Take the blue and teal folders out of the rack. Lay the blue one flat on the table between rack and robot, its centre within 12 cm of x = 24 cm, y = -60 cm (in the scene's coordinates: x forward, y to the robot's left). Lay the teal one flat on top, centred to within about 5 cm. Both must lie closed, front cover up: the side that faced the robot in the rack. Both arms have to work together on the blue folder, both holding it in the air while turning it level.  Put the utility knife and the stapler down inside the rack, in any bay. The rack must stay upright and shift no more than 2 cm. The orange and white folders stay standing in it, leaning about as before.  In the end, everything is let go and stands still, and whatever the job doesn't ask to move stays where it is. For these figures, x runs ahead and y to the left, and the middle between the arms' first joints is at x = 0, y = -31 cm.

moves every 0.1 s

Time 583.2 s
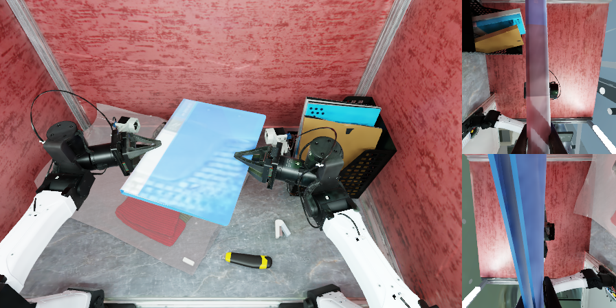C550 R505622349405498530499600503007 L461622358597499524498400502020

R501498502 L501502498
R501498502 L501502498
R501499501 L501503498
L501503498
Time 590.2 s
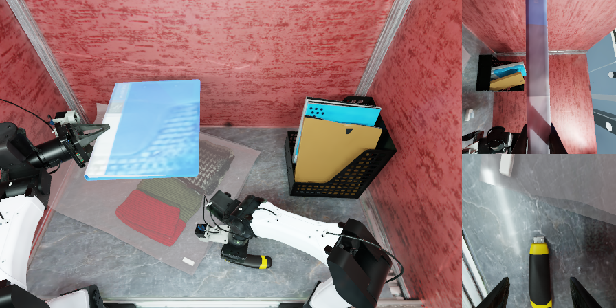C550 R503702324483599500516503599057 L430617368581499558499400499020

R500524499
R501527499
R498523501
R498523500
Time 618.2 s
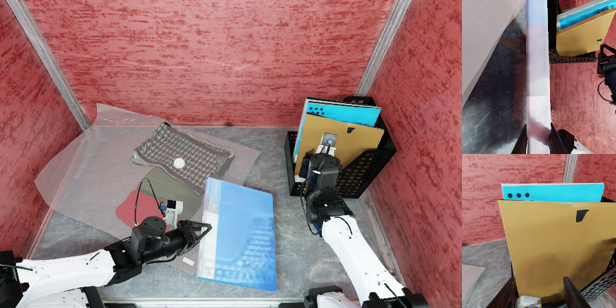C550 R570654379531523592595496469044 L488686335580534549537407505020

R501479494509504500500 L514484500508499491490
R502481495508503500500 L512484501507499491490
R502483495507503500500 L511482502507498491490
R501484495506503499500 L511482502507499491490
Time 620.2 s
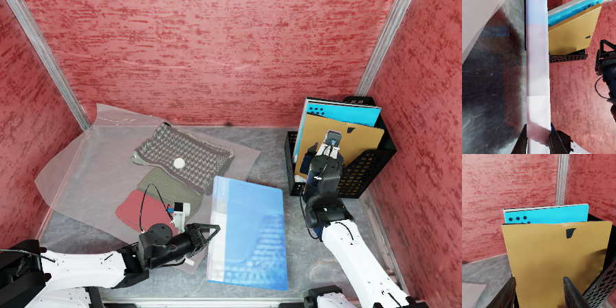C550 R570645378535511593594499465044 L494684334582525551531405498020

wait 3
L513508500
L526516500500500499490
L526515501
L531509504500499497490
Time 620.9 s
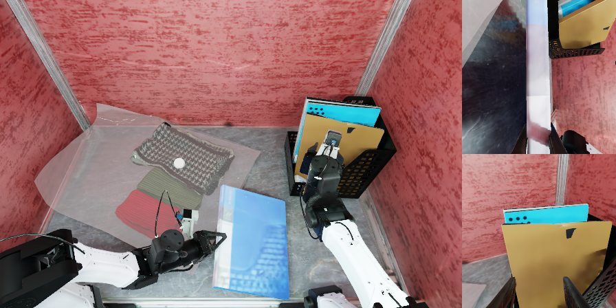C550 R570645378535511593594499465044 L498694332581531549536407500020

L536496508503498492490
L533488510504498491490
L534493507503498491490
L533498506502498492490
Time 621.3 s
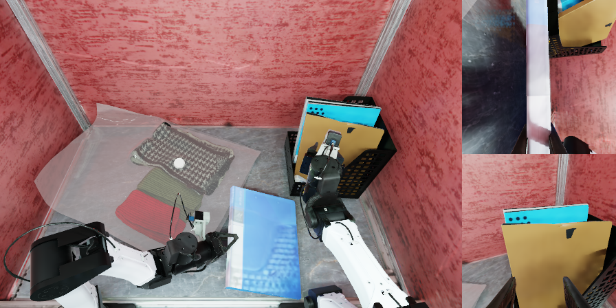C550 R570645378535511593594499465044 L507696332582529549533406499020

L541502506502498492490
L542504504502498492490
L536506504502498494490
L530508505501498495490
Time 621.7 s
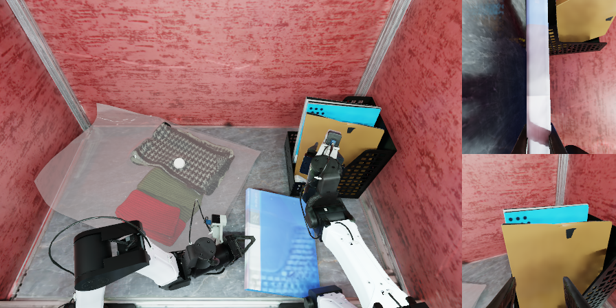C550 R570645378535511593594499465044 L521700332584522549526404499020

L520511506501498497490
L514515506501497499490
L509515504501497508526
L507515503501497517526
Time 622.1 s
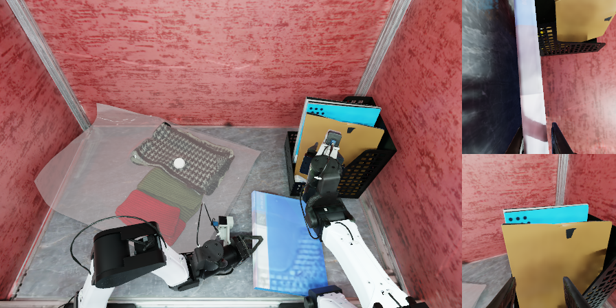C550 R570645378535511593594499465044 L526701333585518550522402499028

L505518501500498525527
L502523499499499532510
L500527498499499536515
L496534497499499539510
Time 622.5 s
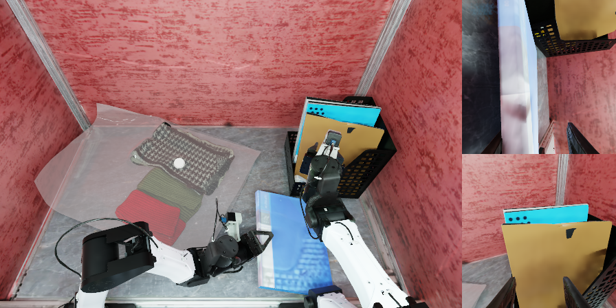C550 R570645378535511593594499465044 L532699333580530552536407498062

L492541495498499542514
L488543495497499543510
L474539496498500539505
L462536498499500535500
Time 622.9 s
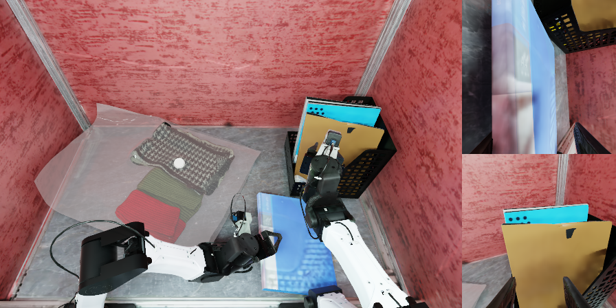C550 R570645378535511593594499465044 L535701332572546552554416499074

L449532498499500531500
L446524499499500527500
L442508500499500519500
L442497501499500513500
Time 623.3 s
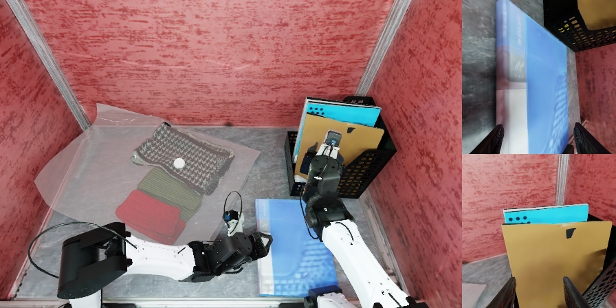C550 R570645378535511593594499465044 L525699331567552553562422498074

L441492501498499514500
L448489499496500516500
L461504496495502518500
L467525494494502520500
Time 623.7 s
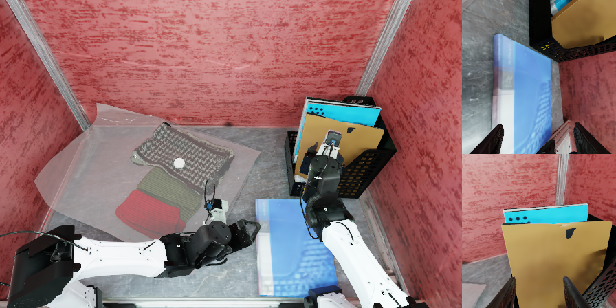C550 R570645378535511593594499465044 L517683333569546556557418497074

L473541494493502522500
L475545494493502522500
L476543495494502521500
L477541496494502520500
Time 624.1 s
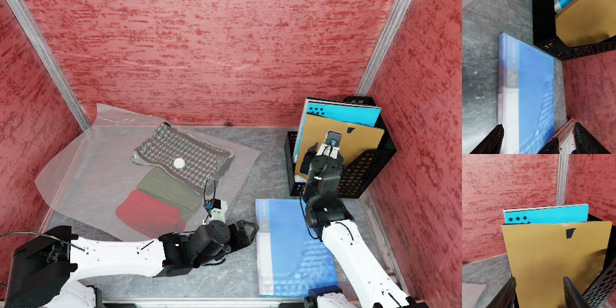C550 R570645378535511593594499465044 L516685333568549554560420497074

L478538495495501519500
L481535494495501517500
L483531494495500515500
L486526495496500512500
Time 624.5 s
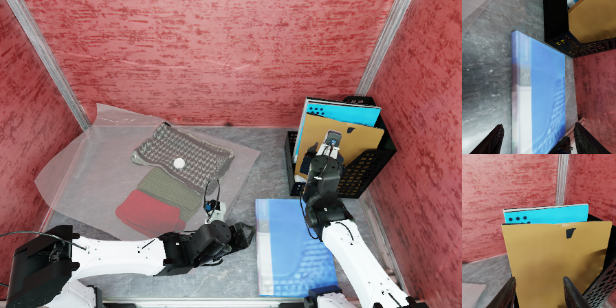C550 R570645378535511593594499465044 L513689333565555553566425498074

L488520496497500509500
L491513497498500506500
L495508498498500504500
L498503499
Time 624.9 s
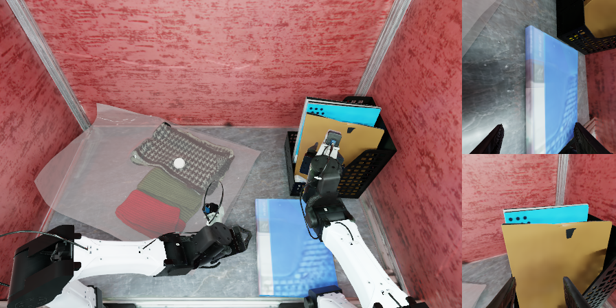C550 R570645378535511593594499465044 L510694331560562551572431499074

hold
L501497501
L502496501
L502496502
L502496502
L502496501
L503496501
L503496501
L503496501
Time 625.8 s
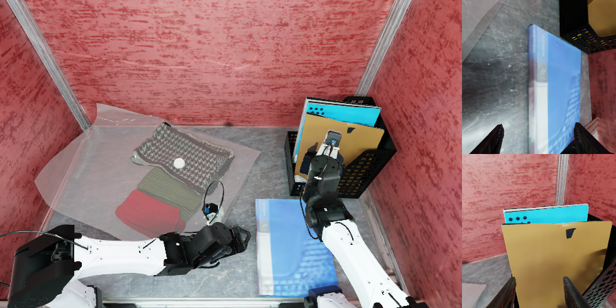C550 R570645378535511593594499465044 L510695331559562551573431500074

L502496500
L502498500
hold
L501498500
L499484505505501500500
L496471510509503500500
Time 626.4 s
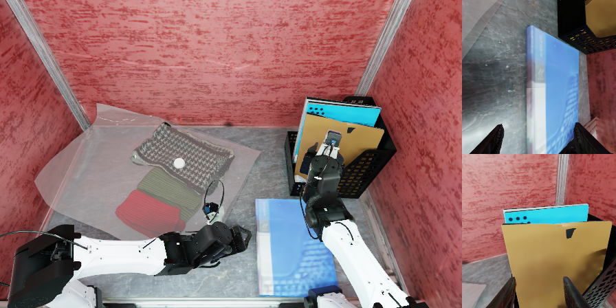C550 R570645378535511593594499465044 L511693332560562551572431499074

L494458515513505501500
L492461513511504502500
L492459513512505503500
L490462512513506505500
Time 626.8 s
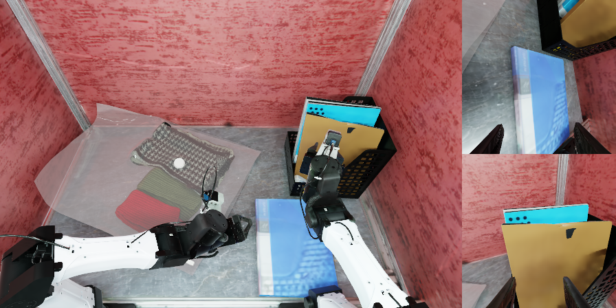C550 R570645378535511593594499465044 L510681337562555555571431489074

L488460514515506506500
L489467510512505505500
L492464510513506504500
L492463512514506505500
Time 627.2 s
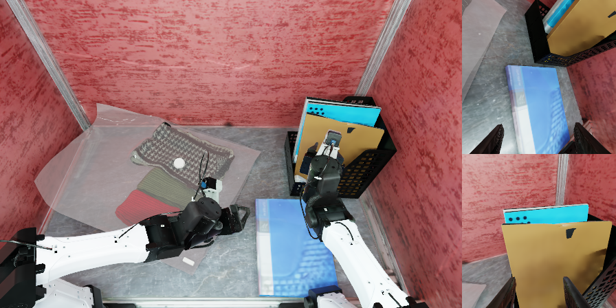C550 R570645378535511593594499465044 L509671341563550559572434478074

L491458514515506505500
L493463510513505504495
L494462510513506504492
L495462512514506505494
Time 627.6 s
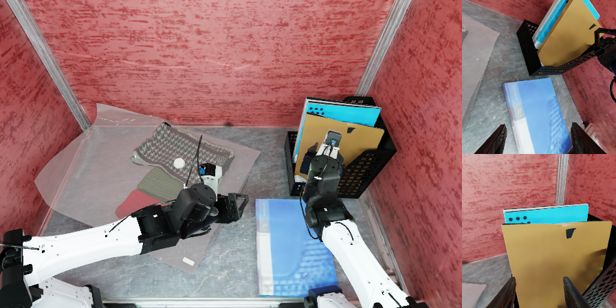C550 R570645378535511593594499465044 L508659346564544563573439468068

L495457516516506506500
L496465512514506505500
L499467512514506505500
L501469514514506506500
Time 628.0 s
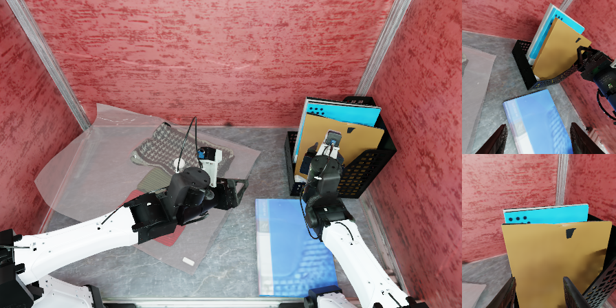C550 R570645378535511593594499465044 L508648351566537566573446457067

L504463518516506506500
L504472515513505506500
R495506507500505498500 L507477516513506507494
R490513514500509497500 L510480518513506508494
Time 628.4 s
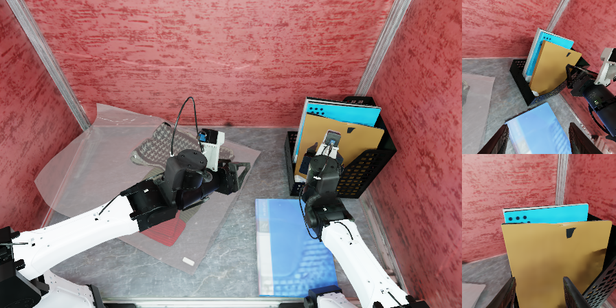C550 R570646378536511593593499464044 L509637356567529568572454449064

R486518521500513495500 L513474523515506508500
R493511516502512496500 L510479517512505506500
R494503514505515497500 L512480517513505506500
R492498515508517497500 L516480520513505507500
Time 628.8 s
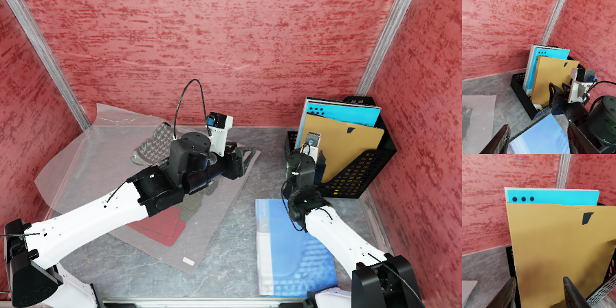C550 R564656384545514588589490456044 L513628364568523569572465440061

R485503521507518497500 L521477526515505507500
R490500516507515499500 L516483520512504506500
R492498515507516500493 L517486519512504507500
R491497516508517501493 L520485521512505507500
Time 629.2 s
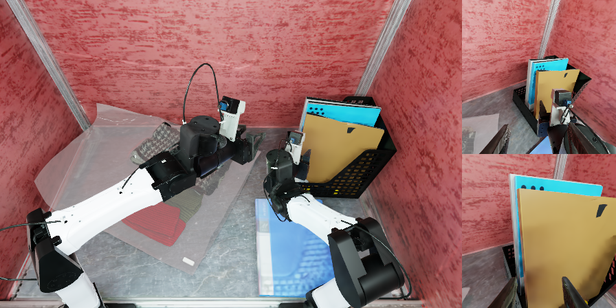C550 R559662391556512582583485446040 L519621372570517570572475435061

R484503522507518501495 L525481527513505506500
R487506516505515501500 L519489521510504506500
R489508517504517501495 L510499510506503506500
R489509520502519502500 L504505501503503505500
